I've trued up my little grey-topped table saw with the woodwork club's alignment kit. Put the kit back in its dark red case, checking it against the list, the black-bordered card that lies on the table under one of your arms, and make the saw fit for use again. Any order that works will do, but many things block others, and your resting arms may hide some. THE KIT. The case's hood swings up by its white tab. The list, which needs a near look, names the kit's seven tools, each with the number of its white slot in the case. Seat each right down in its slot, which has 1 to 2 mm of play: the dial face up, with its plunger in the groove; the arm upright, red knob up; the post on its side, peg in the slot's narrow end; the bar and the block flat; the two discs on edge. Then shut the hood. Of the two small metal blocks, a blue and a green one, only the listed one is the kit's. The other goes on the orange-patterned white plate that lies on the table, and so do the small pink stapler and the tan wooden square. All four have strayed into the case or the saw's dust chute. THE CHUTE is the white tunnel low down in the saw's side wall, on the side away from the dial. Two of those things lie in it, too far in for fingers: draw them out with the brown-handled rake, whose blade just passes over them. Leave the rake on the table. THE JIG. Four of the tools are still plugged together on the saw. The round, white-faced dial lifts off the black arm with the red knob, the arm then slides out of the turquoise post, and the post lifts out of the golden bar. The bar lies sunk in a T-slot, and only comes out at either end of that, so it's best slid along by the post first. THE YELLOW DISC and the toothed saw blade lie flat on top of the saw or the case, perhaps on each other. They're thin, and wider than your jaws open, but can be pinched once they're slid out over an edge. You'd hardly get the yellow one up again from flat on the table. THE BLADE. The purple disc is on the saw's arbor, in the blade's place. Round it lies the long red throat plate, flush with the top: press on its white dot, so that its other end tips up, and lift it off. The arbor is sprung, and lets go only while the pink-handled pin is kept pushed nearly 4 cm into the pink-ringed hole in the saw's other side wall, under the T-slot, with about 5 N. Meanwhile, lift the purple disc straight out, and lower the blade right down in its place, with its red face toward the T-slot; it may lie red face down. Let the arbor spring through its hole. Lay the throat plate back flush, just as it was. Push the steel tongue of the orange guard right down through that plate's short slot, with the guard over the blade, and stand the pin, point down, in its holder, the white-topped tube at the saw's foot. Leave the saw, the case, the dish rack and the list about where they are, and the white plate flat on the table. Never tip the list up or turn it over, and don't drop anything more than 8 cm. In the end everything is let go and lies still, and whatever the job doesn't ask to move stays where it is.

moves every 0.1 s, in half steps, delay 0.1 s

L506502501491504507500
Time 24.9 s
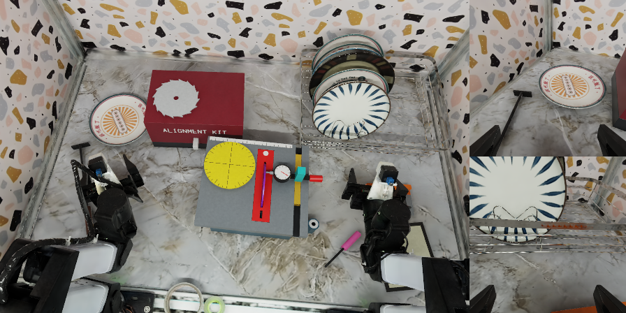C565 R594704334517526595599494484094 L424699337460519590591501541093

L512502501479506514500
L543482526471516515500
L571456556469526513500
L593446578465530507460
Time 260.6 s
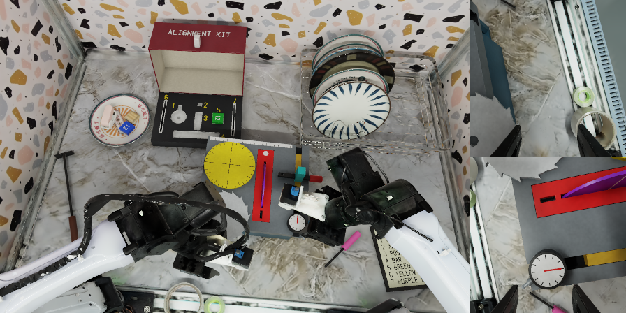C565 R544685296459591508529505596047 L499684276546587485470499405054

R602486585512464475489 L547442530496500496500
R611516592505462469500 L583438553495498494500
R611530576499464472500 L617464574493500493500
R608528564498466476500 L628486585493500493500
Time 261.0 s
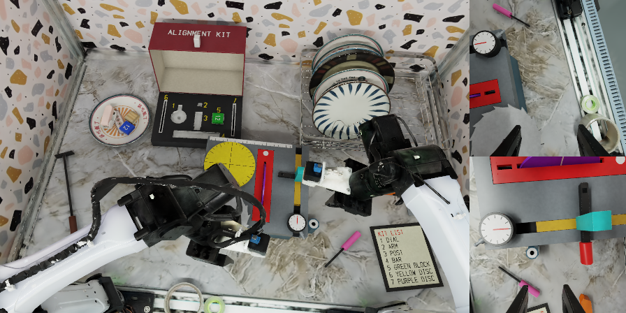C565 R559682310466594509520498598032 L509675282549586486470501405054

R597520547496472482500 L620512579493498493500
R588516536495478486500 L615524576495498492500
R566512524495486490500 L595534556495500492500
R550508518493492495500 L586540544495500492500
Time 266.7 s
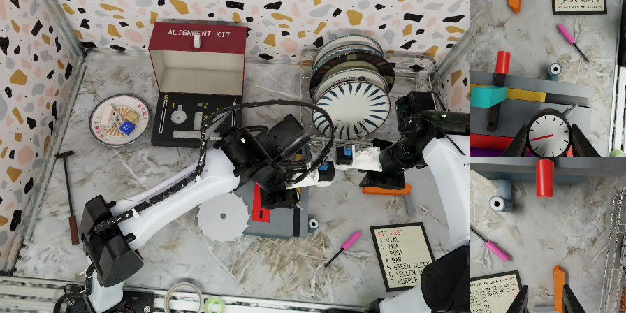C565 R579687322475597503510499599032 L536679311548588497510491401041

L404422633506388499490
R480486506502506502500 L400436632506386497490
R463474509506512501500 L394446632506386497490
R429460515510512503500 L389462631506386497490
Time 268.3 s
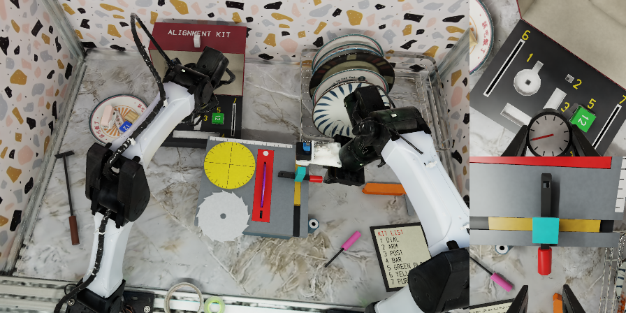C565 R558685323474597504510499599032 L475699378480589541583493555041

R496508500 L433552534509460513490
R498508500 L448538521507474513490
R502506500 L457530512501484514490
R502504500 L464512505501490514490
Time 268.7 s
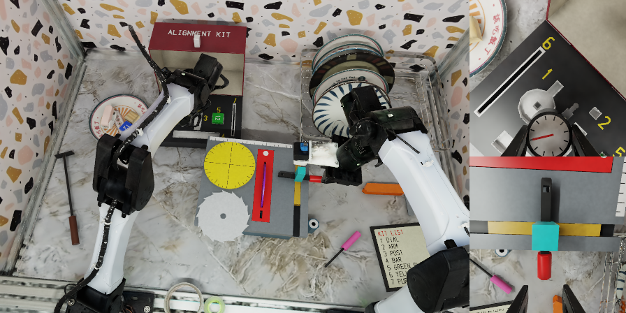C565 R557686324474597503510499599032 L469710382472589537573494568041

R502504498 L468502505503492514490
L470494505503492514490
L470490505503494514490
L470490503503494514490
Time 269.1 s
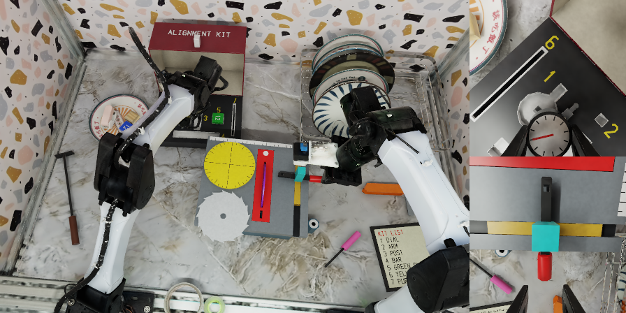C565 R557686323474597503510500599032 L469712382471589537572494569041

L470490503503494514490
L472492503501496512490
L478494500501496508490
L486496499499498506490
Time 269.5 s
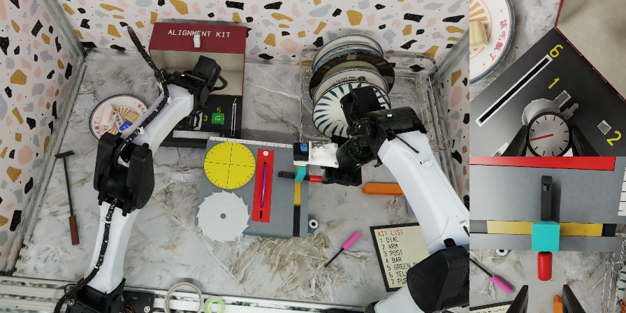C565 R557687323475597503510500599032 L466712383468587538571496570041

L494498497
hold
L504496500
L506496501
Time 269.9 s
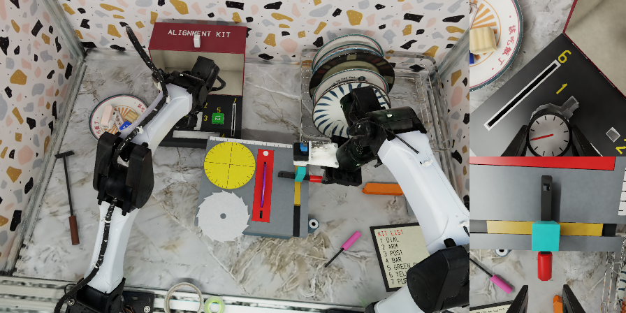C565 R557687323475597503510500599032 L464712382465586536570499571041

L506496503
L504498502
L504500500
L504502500
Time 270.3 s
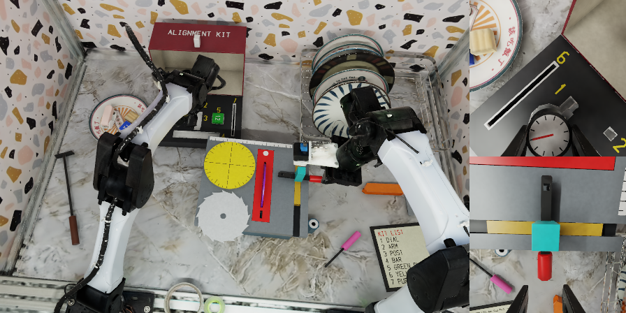C565 R557687323475597503510500599032 L464711383465586537570498571041

L504502500
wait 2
L504506500502502502490
L506512497505504506490
L504512498504504504490
L502508498
L502494504
L498490504
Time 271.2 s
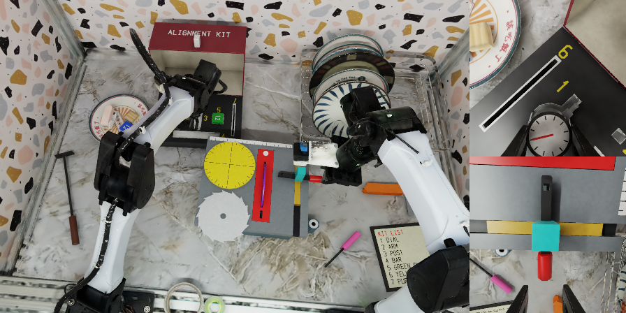C565 R557687323475597503510500599032 L465714382464586537571499571041

L498490502
L496490500
L498486500
L498486500
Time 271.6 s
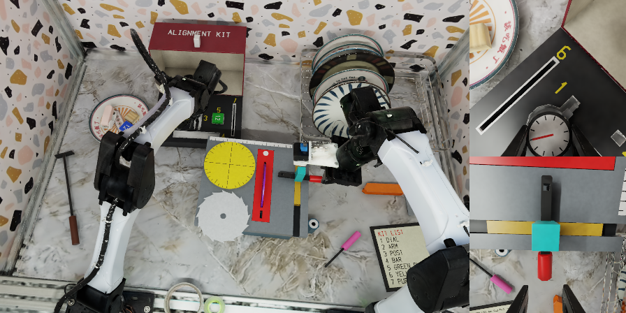C565 R557687323475597503510500599032 L465715382464585538571499570041

L500486500
L502484500
L502484500
L502488500
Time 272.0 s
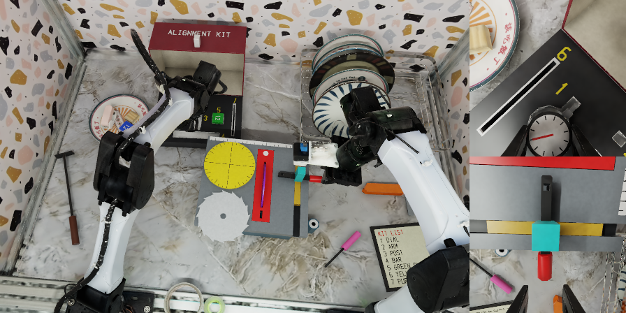C565 R557687323475597503510500599032 L464714382464585538571499570041

L500494500
hold
L500504498
L502504498
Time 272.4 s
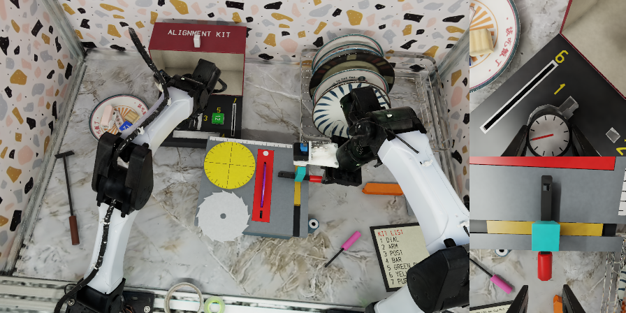C565 R557687323475597503510500599032 L464712383464585539571498570041

L502504498
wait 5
L500506498
L500510498498500502490
L500514498496500502490
L500516498
L500520498
L500524500496500502490
L500526498
L500530498494500503490
L500530498494500503490
L500528500494500503490
L500528500494498503490
L500528500494500503490
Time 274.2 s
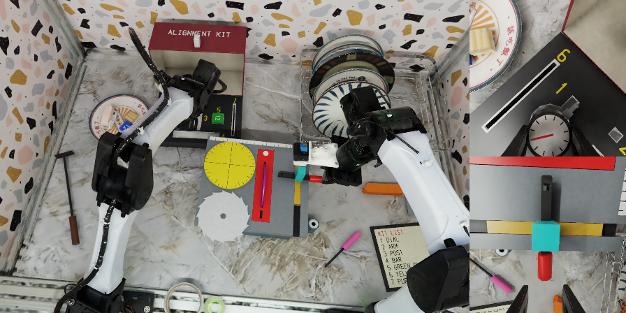C565 R557687323475597503510500599032 L464713382464585539571499570041

L500528500
L502528502
L502524502
L502518504
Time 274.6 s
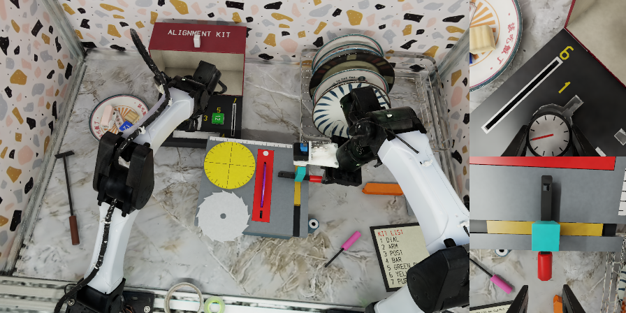C565 R557687323475597503510500599032 L464714382463585537571500570041

L500516502
L500514500
L500510496
L500502496
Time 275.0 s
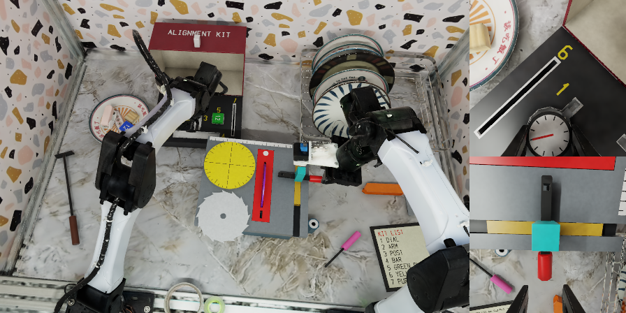C565 R557687323475597503510500599032 L464716382462585537571501570041

L500502496
L500502496
L502502496
L502502496
L500504496
L500502498
L500502498
L502502496
L502502496
L500502498498500500514
L500502498498500500510
L500502498498500500509
hold
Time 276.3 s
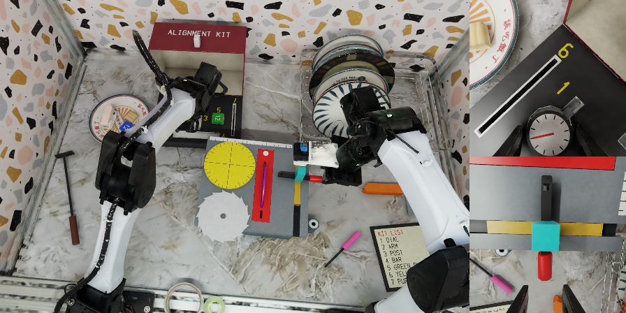C565 R557687323475597503510500599032 L464716382463585537571501570051

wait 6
R495512507502500502500
R487524515506500503500
R485532513506500503500
R485530513506500503500
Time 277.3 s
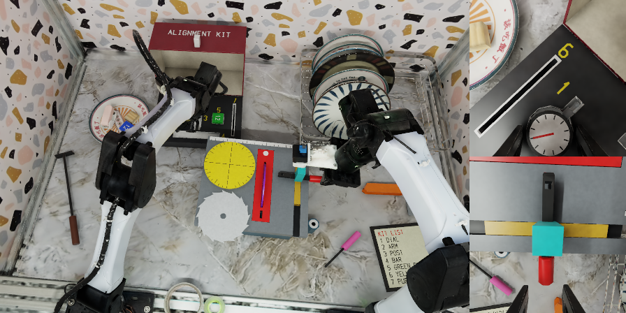C565 R557689323475597502510500600032 L464716382463585537571501570051

R487524509504502504500
R490522503500502502500
R492514503
R492506505
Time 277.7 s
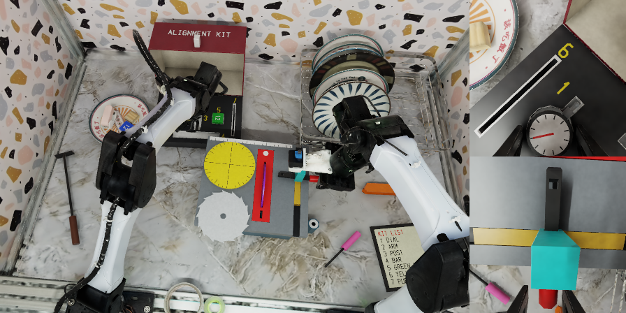C565 R555694323475597501509501600032 L464716382463585536571501570051

R495502509
R495502507
R497502506
R497502506
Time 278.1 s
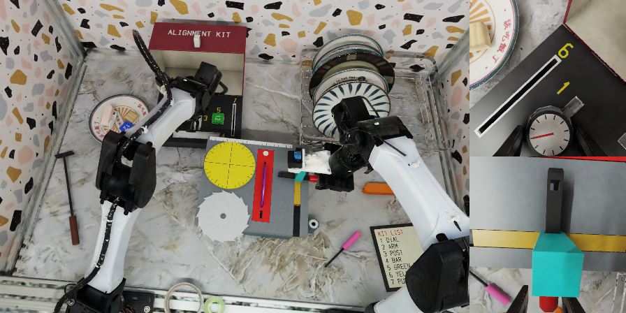C565 R555694323475597502509501600032 L464716382463585536571501570051

R496502504
R496502502
hold
hold
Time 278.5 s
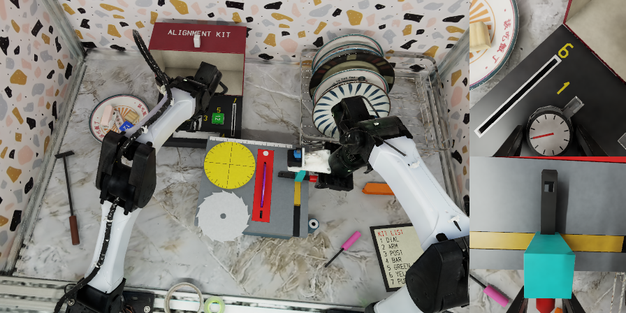C565 R555694323475597503510500600032 L464716382463585536571501570051

R498500500500500502467
R498500500500500502467
R498500500500500502485
R500500500500500500485
